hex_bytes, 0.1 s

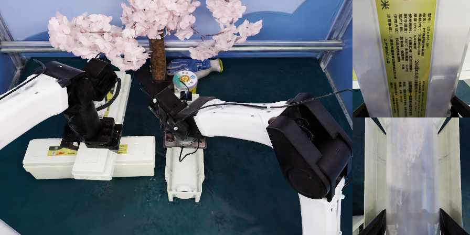R 24 684 475, 2 88 47, 100 0 -3, 66. L -194 601 391, 0 100 8, 100 0 -5, 86. Camera 739, 0 78 63, 100 0 0

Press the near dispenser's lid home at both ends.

8198067E67F281C80B2F18008008008008008008A3
